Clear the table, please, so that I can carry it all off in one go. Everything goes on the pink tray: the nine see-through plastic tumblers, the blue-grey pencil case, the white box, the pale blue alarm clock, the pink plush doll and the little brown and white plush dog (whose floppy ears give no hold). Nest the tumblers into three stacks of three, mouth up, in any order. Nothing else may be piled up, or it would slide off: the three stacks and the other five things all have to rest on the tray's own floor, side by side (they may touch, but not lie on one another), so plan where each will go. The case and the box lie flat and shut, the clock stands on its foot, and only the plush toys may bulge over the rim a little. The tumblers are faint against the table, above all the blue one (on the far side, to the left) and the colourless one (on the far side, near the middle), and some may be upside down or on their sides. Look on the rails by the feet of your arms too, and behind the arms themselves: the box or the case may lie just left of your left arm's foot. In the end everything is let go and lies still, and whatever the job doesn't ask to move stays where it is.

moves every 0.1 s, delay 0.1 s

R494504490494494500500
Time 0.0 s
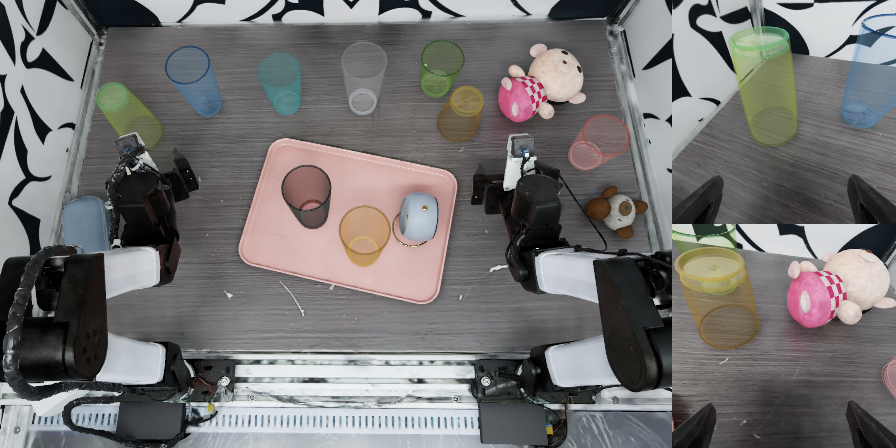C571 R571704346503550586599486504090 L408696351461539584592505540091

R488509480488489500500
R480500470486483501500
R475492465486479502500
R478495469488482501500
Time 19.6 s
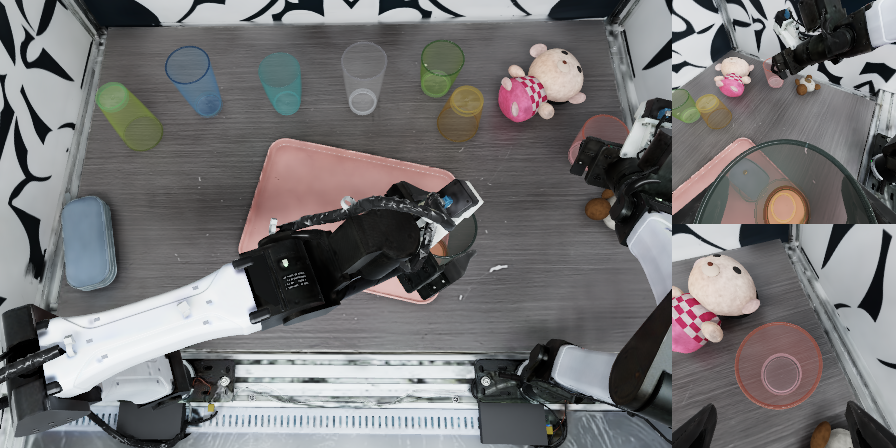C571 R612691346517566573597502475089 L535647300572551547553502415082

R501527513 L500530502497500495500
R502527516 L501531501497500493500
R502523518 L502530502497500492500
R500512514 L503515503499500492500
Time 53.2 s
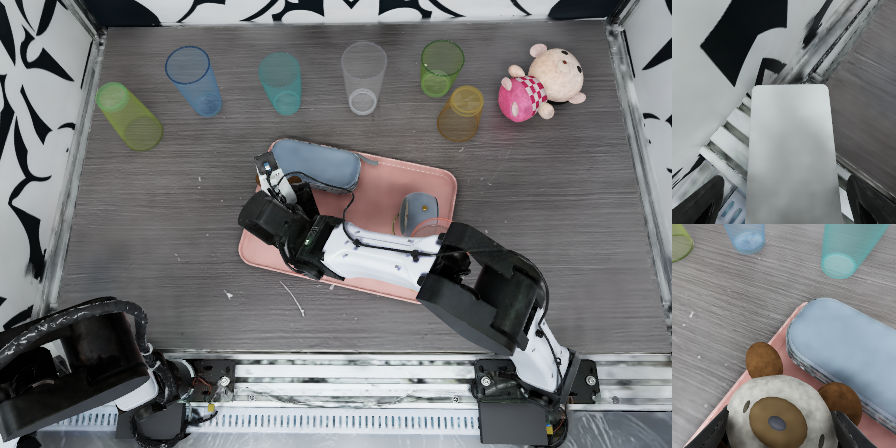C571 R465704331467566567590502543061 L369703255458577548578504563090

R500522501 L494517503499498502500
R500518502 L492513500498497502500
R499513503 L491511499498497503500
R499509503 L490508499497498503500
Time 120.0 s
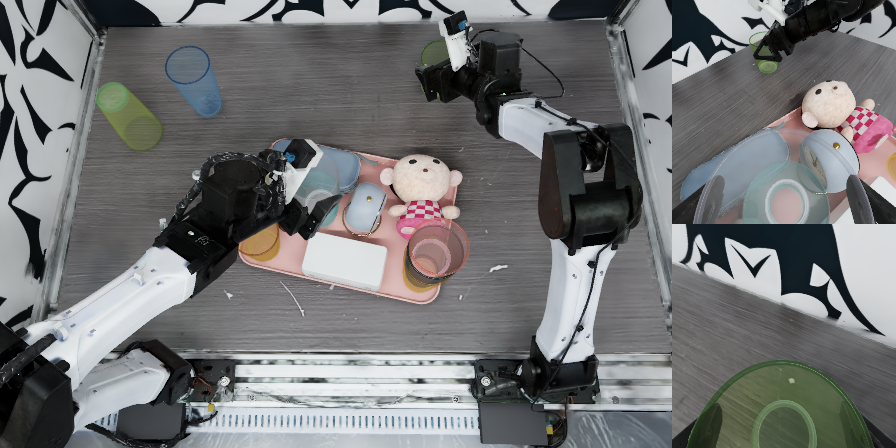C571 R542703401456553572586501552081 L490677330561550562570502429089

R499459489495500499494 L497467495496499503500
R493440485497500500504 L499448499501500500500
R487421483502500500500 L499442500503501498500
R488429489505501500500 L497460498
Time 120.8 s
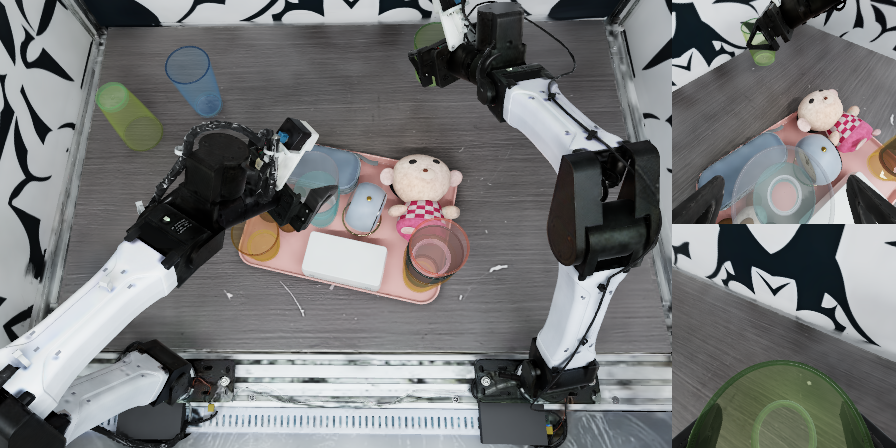C571 R536684395456558569585503552081 L488664330561553559569501428089

R479449476505501501500 L469482503502496499500
R485455481505501501500 L473484502502496500500
R484457478504502501500 L471489500500495500500
R483461475503502501500 L469492500499494501500
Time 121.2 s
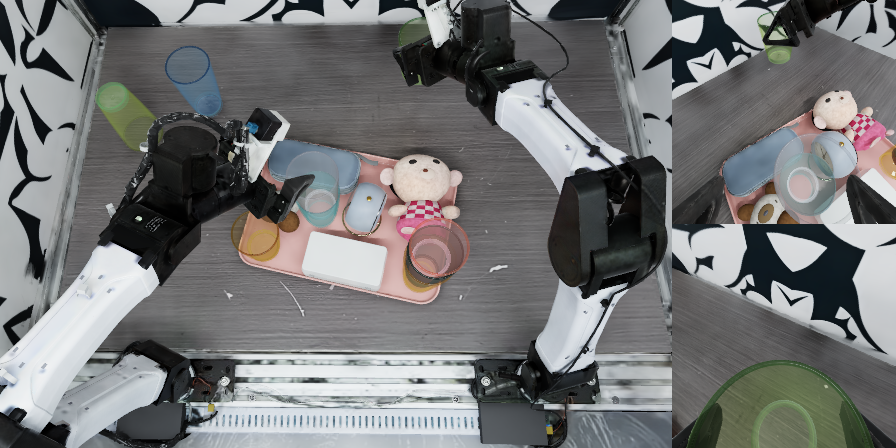C571 R528674390454556569584502554081 L479661332558552563573501432089

R488469479502502501500 L474492500500495501500
R484467476503502501500 L472493499499495501500
R483468473502502501500 L470494499499494501500
R489474478502503500500 L474495499499495501500
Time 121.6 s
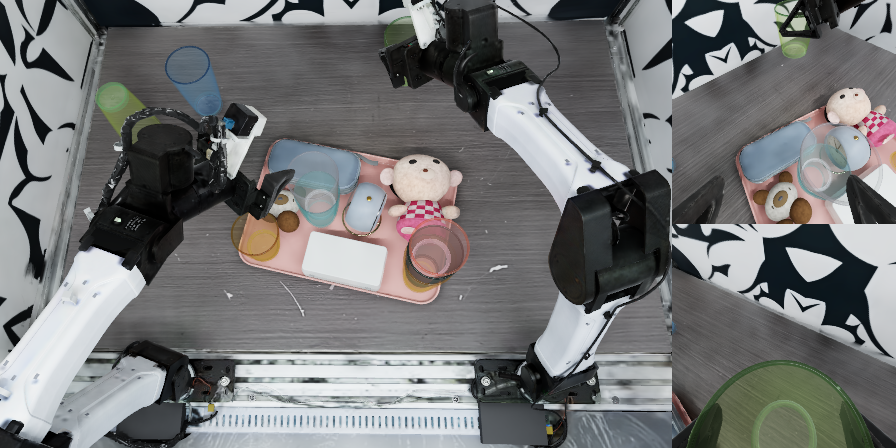C571 R521668385454556569584502554081 L470661334553553566577501437089

R485472474 L472494500499494501500
R484472473502502501500 L470495500499494500500
R490476477502503501500 L475494500499494500500
R486474474502502501500 L473493501500493501500
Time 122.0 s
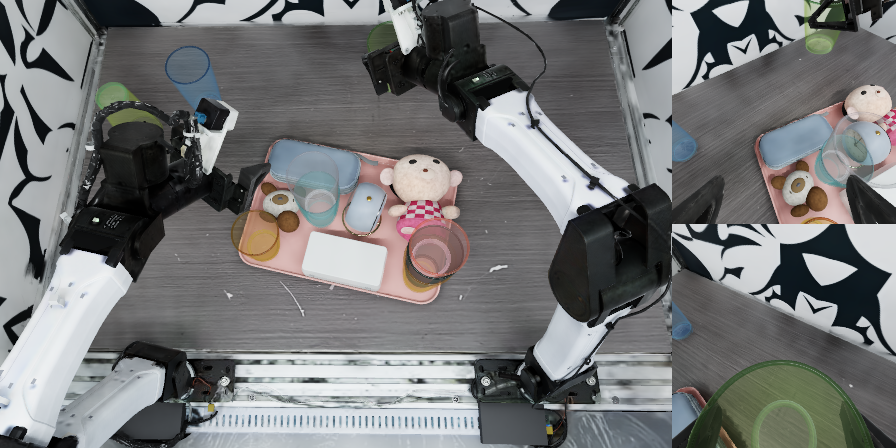C571 R514664378454557569584502555081 L460661336547555570583501444089

R484474472502503501500 L472494502499493501500
R490478477502503501500 L476493501500494501500
R486475475502502501500 L472493504500493501500
R485472474503503501500 L471492505500493501500
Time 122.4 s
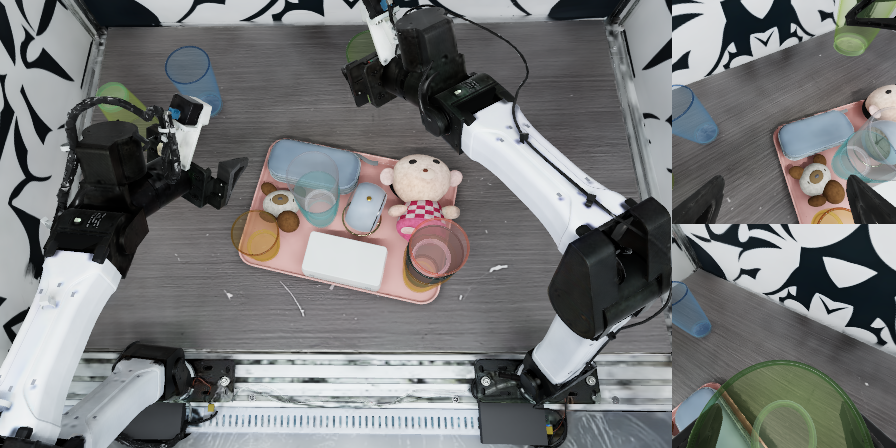C571 R506660371453557568583502556081 L452662338540556572587500451089

R491474479503503501500 L475492504500494500500
R485469476504502502500 L474493507500493501500
R484465475504502503500 L472494509499492501500
R490465481505503504500 L477493508500493501500
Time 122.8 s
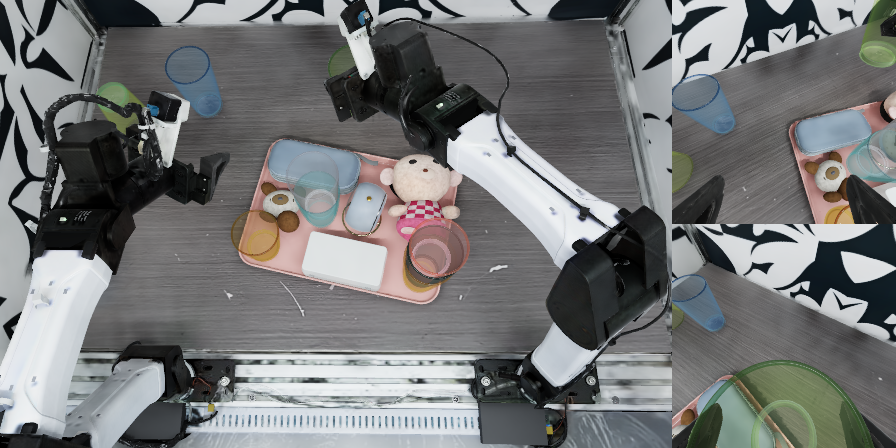C571 R499660365454560566582501557081 L443663340534557575591501458089

R485462478505503504500 L474493509500492501500
R484461476506503504500 L471494510500491501500
R490463482506504504500 L474494510500492501500
R486464478505503504500 L472494512500492501500
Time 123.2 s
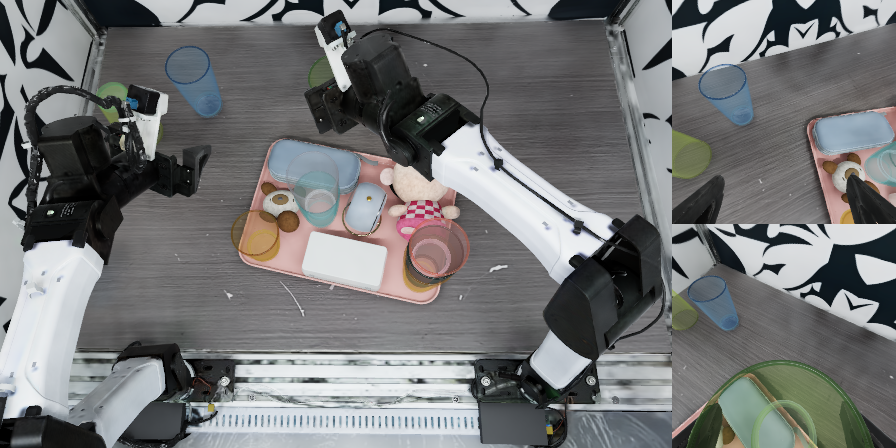C571 R492657358453559566582501557081 L435664343527559576594500467089

R486464477505504504500 L469493513500491502500
R492465482505504504500 L473491512501492502500
R487466478505503504500 L471493513501491502500
R486469477504503504500 L469494515501490503500
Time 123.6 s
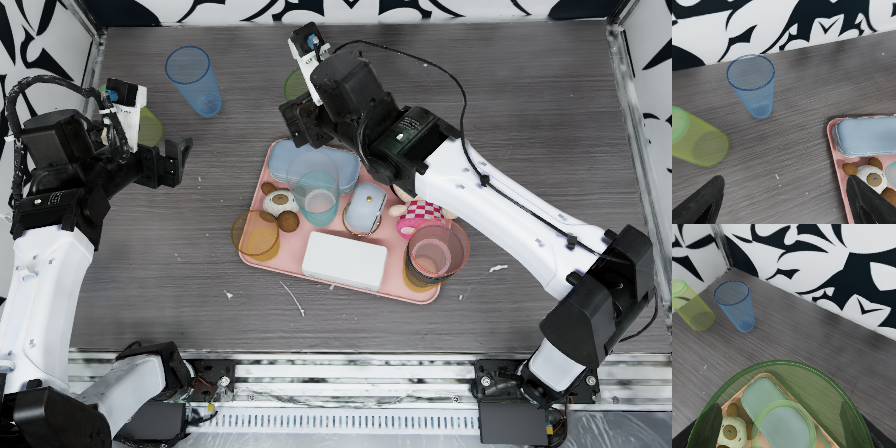C571 R484653351453558566581500558081 L427666346521561576597499474089

R492470483504504504500 L473492514502491503500
R486471479504503504500 L469492516502491503500
R485475478503504503500 L467492517502490503500
R490479483503504503500 L471490515502491503500
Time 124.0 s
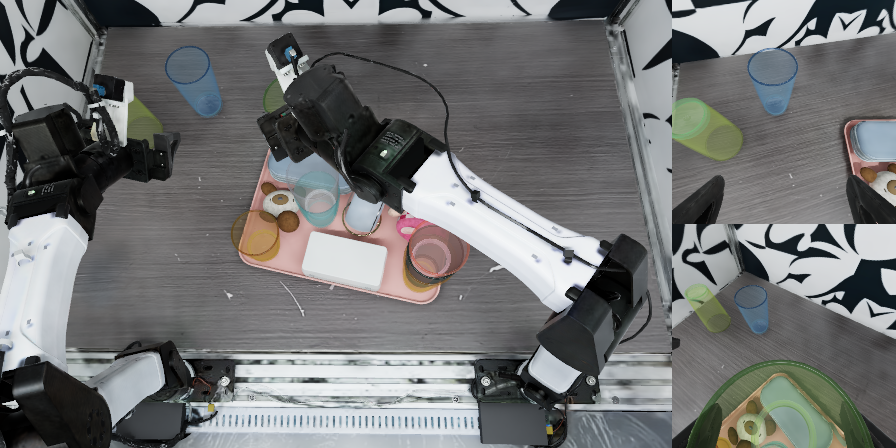C571 R478649344451557566581501559081 L420668350515563576598500482089

R485482480503503503500 L470493515502491503500
R483489480502504502500 L469493516502491502500
R488491486502504501500 L472492515502492502500
R483490481502503502500 L473493515502492502500
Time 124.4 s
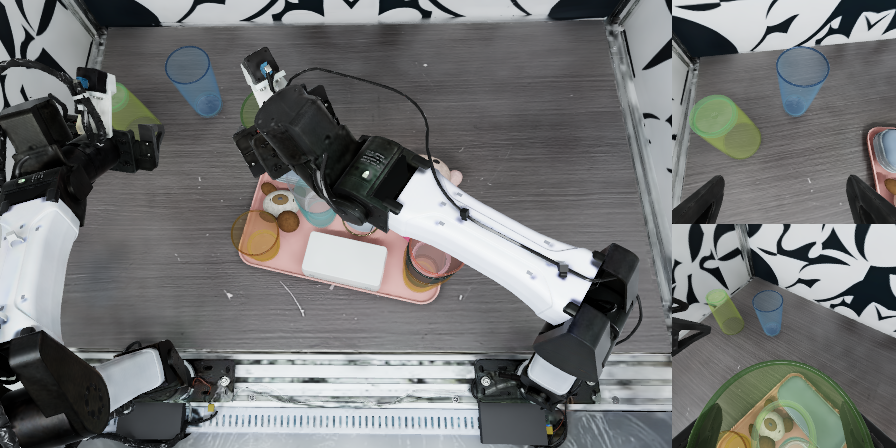C571 R470645336450555567580501560081 L412670353508565576599500489089

R483491479502504503500 L475492514502492502500
R488491486503504503500 L478490512502493502500
R485495480503503504500 L478492512502493502500
R484498479503503505500 L478492512502493502500
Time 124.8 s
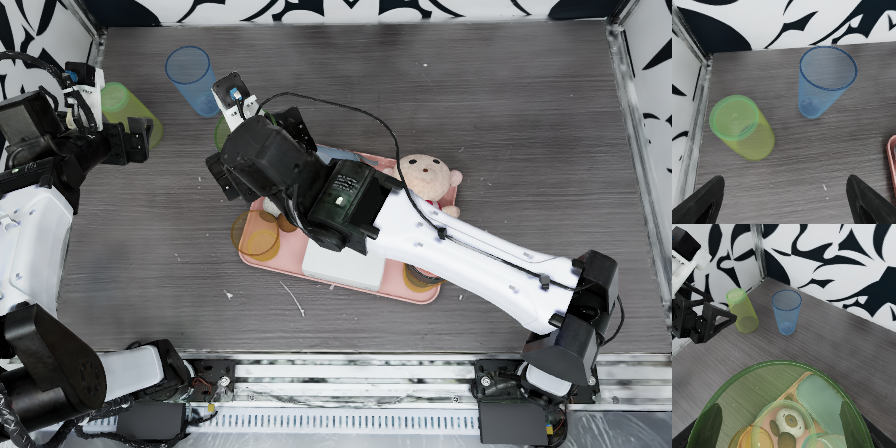C571 R463645329448554566579502561081 L406672357504565575600501493089

R489497487503504504500 L481491511502494502500
R488509484503503504500 L480492511502493501500
R491520484502503503500 L480493512502493501500
R496517490502504503500 L482492511502494501500
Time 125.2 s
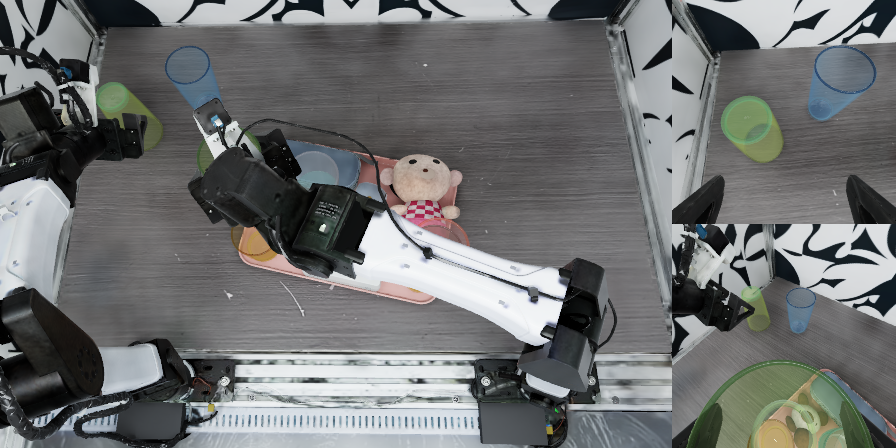C571 R458647321447553566579502562081 L403674359501566575600502497089

R496520488502502503500 L481493511502494501500
R497519490503503505500 L481493512502494501500
R499517493503503505500 L482491511502494501500
R499516494503503505500 L483493512502495501500
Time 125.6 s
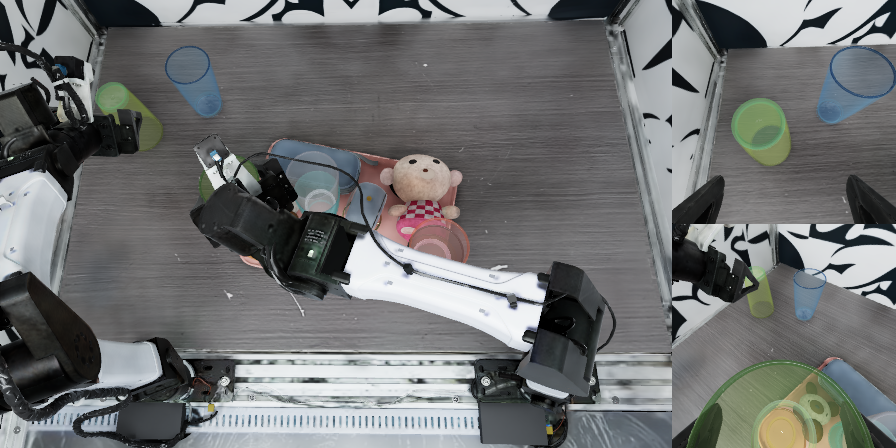C571 R456659316448556564578501563081 L399675361499567574600502499089

R498508498504503507500 L484493511503495501500
R499509500504503507500 L484493512503495501500
R500506500503503506500 L486492510503496501500
R501504501503503505500 L487492510503496501500
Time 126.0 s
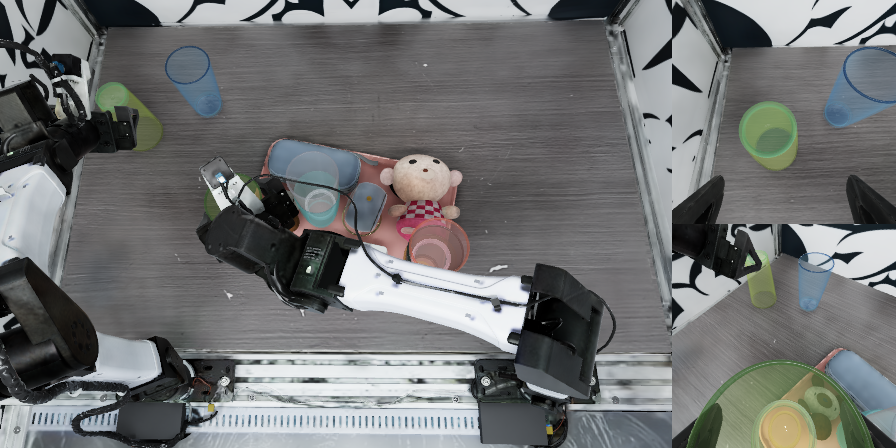C571 R456666314447555564578501563081 L397677363498567574600502501089

R501502501503503504500 L488491509503496501500
R502505502503503503500 L489492508502496501500
R503507502502503502500 L490492508502496501500
R503508502502503502500 L490491508502497501500
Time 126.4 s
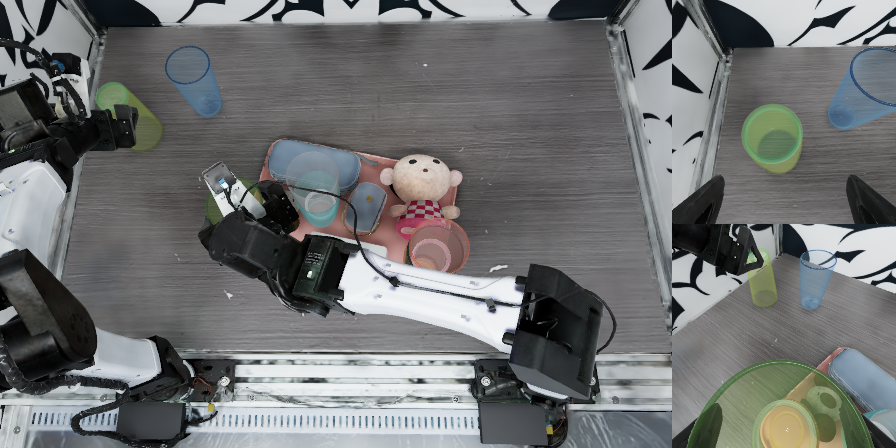C571 R455668313446554565578502563081 L396678365498567574600502501089

R503508502502503502500 L490492508502497501500
R503509501502503501500 L490492508502497501500
R503508501502503501500 L491492507502497501500
R503504501502503502500 L491491506502497501500
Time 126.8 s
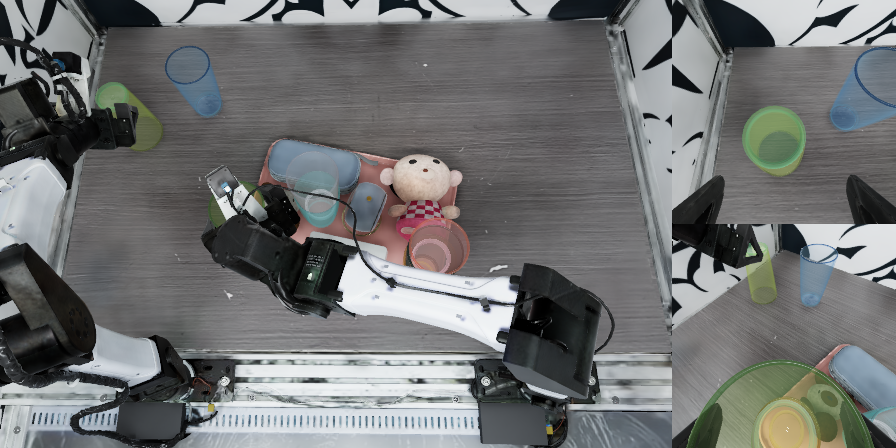C571 R455671313447555564578502563081 L395679366497567574600502501089

R503502502502503502500 L491489505503497501500
R503500503502503502500 L491489505503497501500
R503499503502503502500 L491489505503497501500
R503499503502503502500 L492490504502497501500
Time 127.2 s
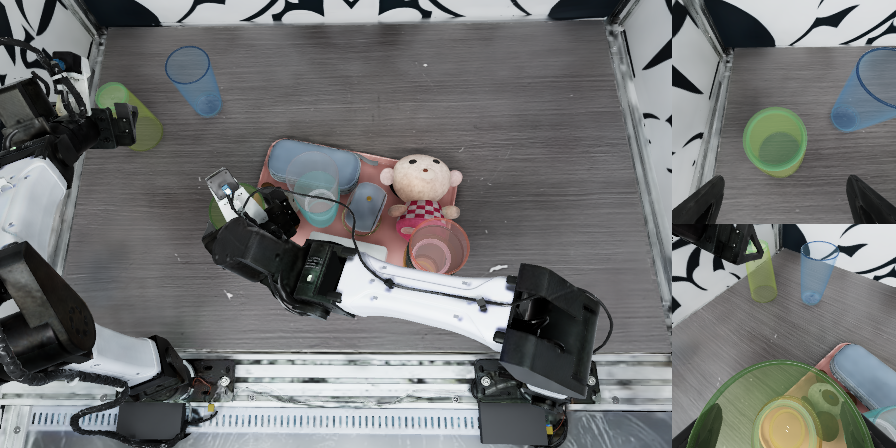C571 R455672313447555564578502563081 L395679366497567574600502502089

R503500503502503502500 L493491504502497501500
R503500502502502501500 L495494502
R502499501 L498498500
R501497500 L499500500
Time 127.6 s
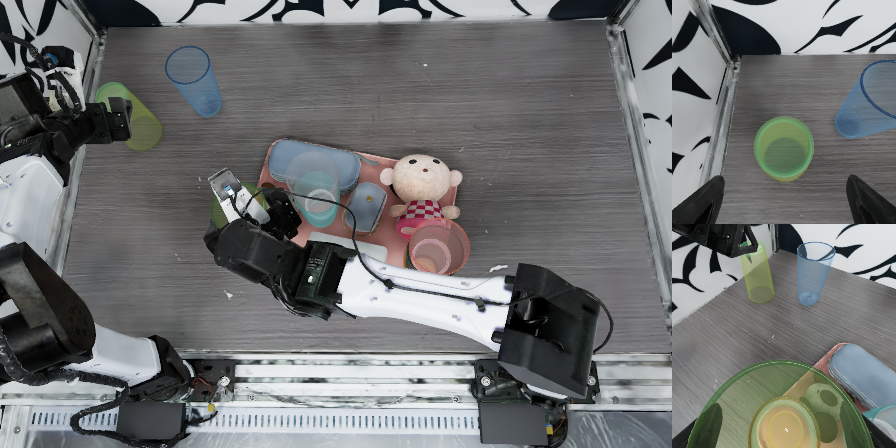C571 R456673314447554566579501562081 L393677367495565576600503504089

R500496500
R501497499
R501498499
hold
